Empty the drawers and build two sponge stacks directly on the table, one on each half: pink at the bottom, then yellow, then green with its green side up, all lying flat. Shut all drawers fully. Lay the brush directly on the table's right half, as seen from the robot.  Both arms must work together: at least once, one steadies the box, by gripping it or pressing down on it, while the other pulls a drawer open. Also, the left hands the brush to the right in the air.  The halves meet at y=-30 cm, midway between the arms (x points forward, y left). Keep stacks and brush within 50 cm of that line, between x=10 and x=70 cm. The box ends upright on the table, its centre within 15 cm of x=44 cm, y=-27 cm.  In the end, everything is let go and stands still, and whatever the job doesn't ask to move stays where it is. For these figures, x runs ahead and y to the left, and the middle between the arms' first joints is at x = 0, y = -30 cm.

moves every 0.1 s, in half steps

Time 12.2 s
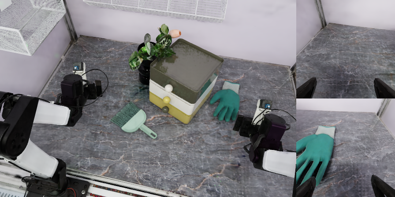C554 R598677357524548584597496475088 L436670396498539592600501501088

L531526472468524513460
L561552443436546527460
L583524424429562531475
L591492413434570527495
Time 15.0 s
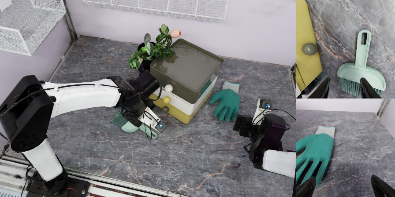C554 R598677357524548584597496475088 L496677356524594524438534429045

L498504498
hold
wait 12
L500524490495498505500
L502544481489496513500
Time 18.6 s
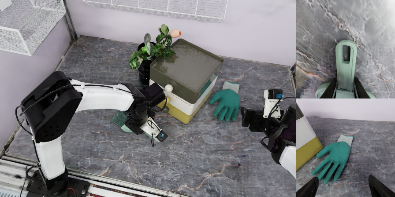C554 R592661356492547588600508505079 L495692352510598514435518426023

R423374460519436522500 L523412509512492471490
R420370455523440519500 L525382509511488458490
R413370452527440518500 L515362494497476441490
R407370452528440516500 L504360481480468431490
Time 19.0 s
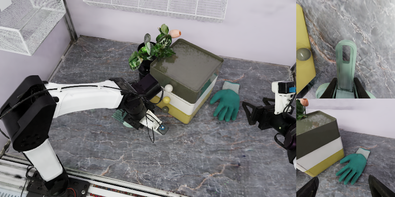C554 R583642351465535587594514532079 L497677352527594519444532423023

R401376451532438515500 L486358473463460418490
R394380450534436513500 L480352466455458410490
R384392449535432510500 L489344461452464398490
R374400451537430508500 L501336461453470392490
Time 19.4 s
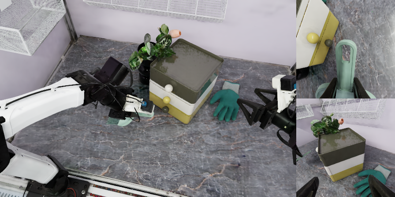C554 R569627345440519578580513559079 L490657350559579514479532408023

R363418449535426508500 L517328467455486385490
R363430449532426507500 L527320473460498380490
R365448441528426508500 L527332475466514387490
R370464433524428507500 L522344472472526396490
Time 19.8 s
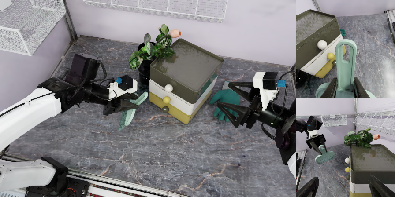C554 R548618338415507552552504585079 L491640348590543508502515401023

R377484440516438507500 L533366466482534414490
R384490449510448506500 L542386462490536430490
R397496464505464505500 L566406450497534443490
R409498478501476504500 L586426443498530453490
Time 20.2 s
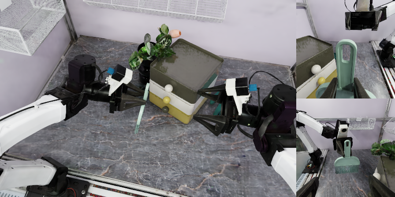C554 R530618331404503527527502596079 L497631345599516495495503400023

R425496497500490502500 L587454433494528466490
R435496513 L579470435493522477490
R443492521 L547468463500510482490
R446486525502508502500 L519466485505502485490
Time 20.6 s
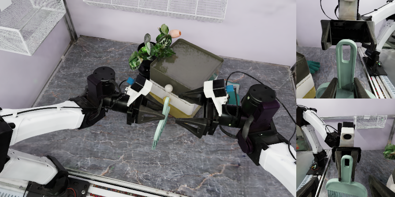C554 R518621329402503519519505598079 L511632333597507477478493403023

R452478525506508501500 L503462503509496486490
R456474524507508503500 L497464505509496488490
R466474522509508502500 L497468505510496490490
R471476519507506503500 L497470503510496490490
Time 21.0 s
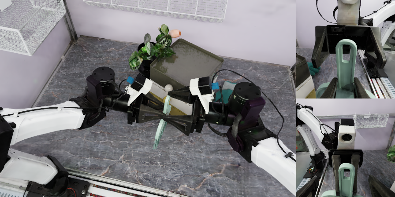C554 R510621332402505520521505598079 L512630333597505478478494403023

R483474514507506503500 L497472503510498490490
R490472510507504505500 L496476501508498492490
R495474507507504505500 L496482501505498495490
R497474505507502505500 L498490500
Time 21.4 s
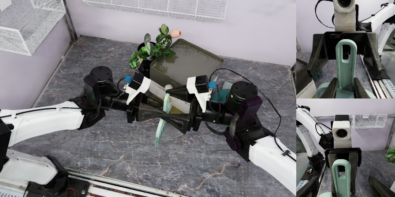C554 R509621333403504522522505597079 L512627333598502479479499402023

R497478505507502503500
R497478503507500503500
R497480503
R496486501
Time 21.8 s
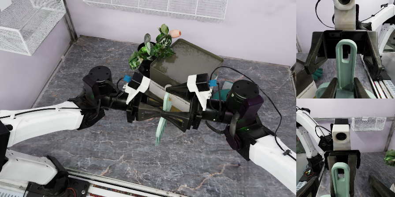C554 R509619333403503522522503597079 L512627333598501479479499402023

R498494500
hold
hold
hold
R500500498498500500460
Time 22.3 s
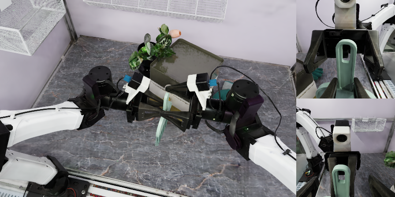C554 R508618333403502522522502597079 L512627333598501479479499402023

R499500496498500500460
R500500498500500500460
R499500496500500500461
R502500498500500500471
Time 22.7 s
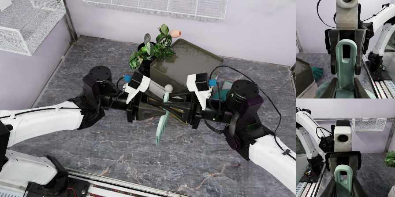C554 R508618333402502522522502598023 L512627334598501480480499402023

R502500498500502500479
R502500498500502500479
R502500498500500500479
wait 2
L500502498500502500534
L498502498500502500534
R545524490489504488490 L462510513498498502527
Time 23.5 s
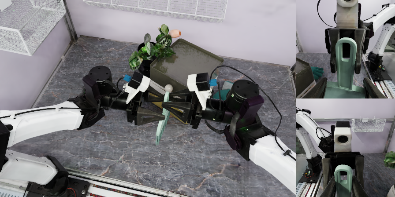C554 R509618333403502523523502597023 L511627334598501480480499402055

R586552482476506477490 L424520528495494507500
R621550474475516473490 L424558552494464518500
R632544466476518477490 L447588557496442526500
R623540466478524476490 L472614558497428531500
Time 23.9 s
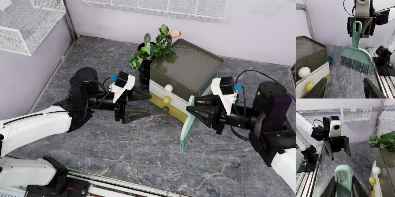C554 R528622332409515538539506592023 L500636342600509499500493400056

R619542473482530473490 L479628570498420537500
R617562483477536460490 L490616580502418536500
R621580493469542447490 L494596590507416531500
R629594489462540435490 L507578593507416523500
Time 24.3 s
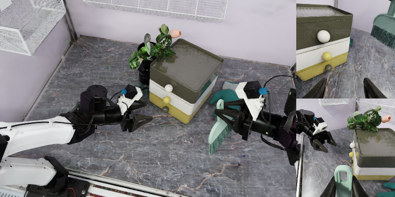C554 R549627333426536557562502579023 L500656350590530532535493407056

R633606482457536428490 L516564595509416514500
R635618479450528423490 L528548586510416500500
R630626478445520422490 L536532578512416489500
R618634497446514426490 L543536552514428489500
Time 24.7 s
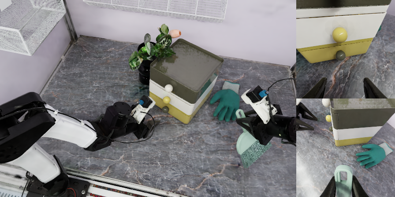C554 R569643333457571556574492567023 L505676356570543557563499423056

R610640514449512428490 L546540531514440491500
R587648521453508431490 L528512524514458489500
R567654526456504432490 L510484524513470485500
R541648509459500446490 L500456529514478480500
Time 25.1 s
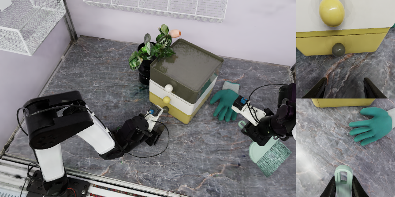C554 R581666336486593535571485568023 L509684356559543569575503434056

R528634498460498458490 L503456524512484481500
R519612483461498474490 L506466517509490486500
R509600477462498488490 L507472513506492488500
R502586471465500498490 L508478508504496491500
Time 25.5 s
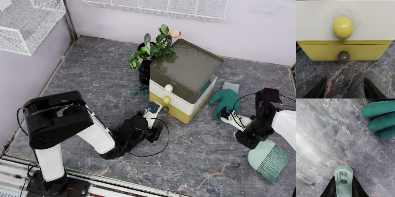C554 R583683335500599517568488572022 L510680359557538573578502438056

R497576468468500503490 L505486505503498495500
R493558469472500504490 L502492502
R491550469475500506490
R487536472481500506490
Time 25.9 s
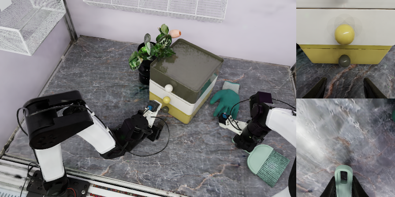C554 R584689333502600507568494573022 L510679359557536574579501439056

R486528476485500507490
R487522478488500509490
R487522478488500509490
R486522476488500509490
R487522478488500509490
R487520478488500509490
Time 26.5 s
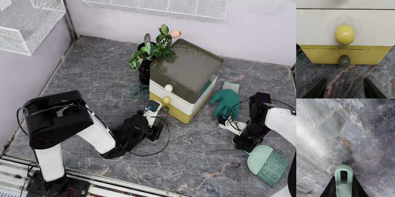C554 R584691333501600506568495573022 L510679359557536574579501439056

R487518478490500509490
R487514480492500508490
R488510484494500508490
R489508488493500506490
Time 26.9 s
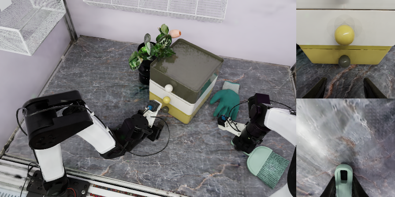C554 R584691332501600504568496573022 L510679359557536574579501439056

R489508488493500506490
R489508488493500506490
R491506488493500506540 L511506512
R489506488493500506540 L523510528500504500500
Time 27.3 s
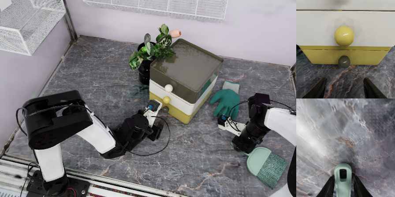C554 R584691333501600505568496573045 L511678360558535574579500438056

R491484496503500505540 L529518538
R493462497511500502511 L522534544
R497438505522500499506 L516538535
R501418514530500495500 L515532529
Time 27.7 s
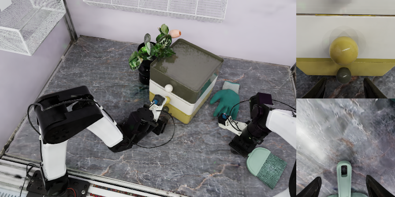C554 R583689333499600509568494573070 L515680366558536573578500438056

R504410519536500494500 L516526527
R504414518534500494500 L516526527
R502440510521500495500 L508526519
R503464503512500497500 L501522512
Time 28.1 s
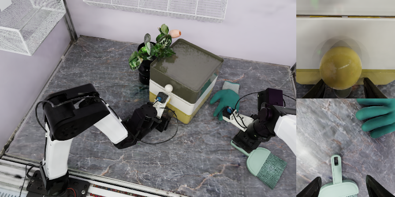C554 R583677335501597525568481571070 L518681369559535573578500437056

R502482502 L495520505
R502484502 L495520505
R503484503 L495520505
R503484503 L495520505
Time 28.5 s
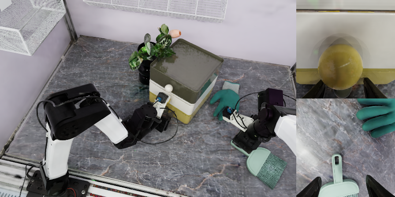C554 R583677335501597525568481571070 L518682369559536573578501437056

R503484503 L495516505
R503484505505500497500 L497506503
R504488507
R503492505
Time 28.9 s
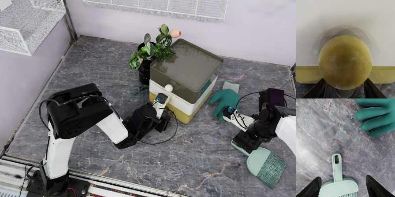C554 R583676335501596526568480571070 L518683370558536573578501437056

R503494505
R503494505
R503496505 L498504498
L498504498
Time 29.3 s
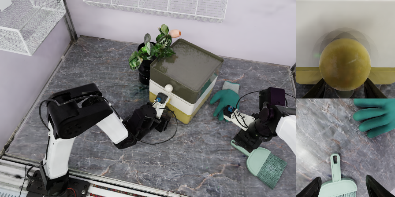C554 R583675335502596527568479570070 L518683370558536573578501437056

L498504498
L498504498
L498504498
L498504498
L498504498
L498504498
L498504498
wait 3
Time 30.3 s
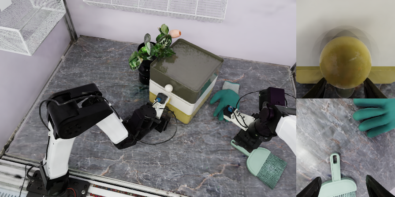C554 R584675335503596527568479570070 L518683370558536573578501437056

R472500494499536506500 L500504500500498500460
R444498490498570511500 L498504502500498500460
R422496483503586512500 L498504502500498500463
R424496474505592511500 L500502502500500500472
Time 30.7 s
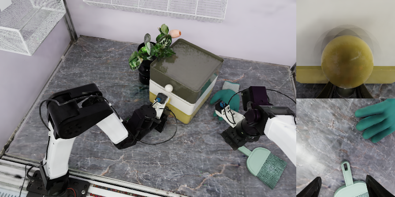C554 R572674336505596528582480554070 L518683370558536573578501438029

R433498466507592513500 L500502502500500500472
R439502459507592513500 L500502502500500500472
R444504453511592514500 L479518478493498506490
R447502455515590513500 L457532456487498513490
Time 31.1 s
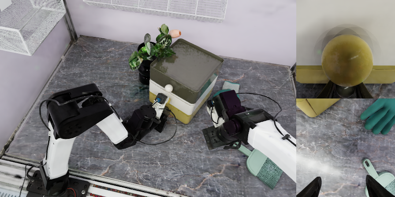C554 R558672332508594532597485521070 L517683369558536573578501437029

R452498453520590516500 L435542433477498524490
R455496455523590519500 L422550417467496534490
R456494453523574519500 L415548415459494538490
R456494453522558517500 L412546413458494540490
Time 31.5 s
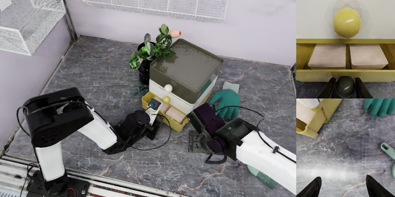C554 R545669326509592539599495489070 L509683360556547569577501437029

R482500467516542509500 L410546414458494542490
R509504484511532502500 L410544414458494542490
R526508496505524497500 L410540414460494542490
R528510498503516493500 L408538412462494541490
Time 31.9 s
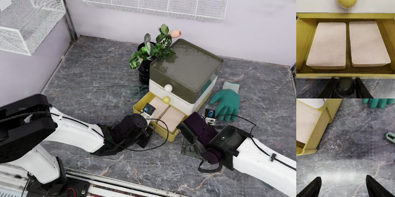C554 R541668323509590543597501478070 L501684351550561562578501437029

R526510498500510492500 L427520424470496529490
R526510496500508492500 L446504434476498520490
R520508497500506492500 L463504455483498514490
R514504499501504496500 L475502471490498509490
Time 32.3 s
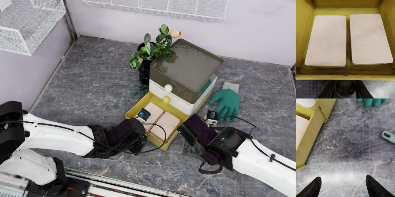C554 R543670322512590543597499474070 L494684342543571555578501437029

R508500500 L484502483493498506490
R504500501 L487502487495498505490
L489502488495498505490
L489502488495498505490
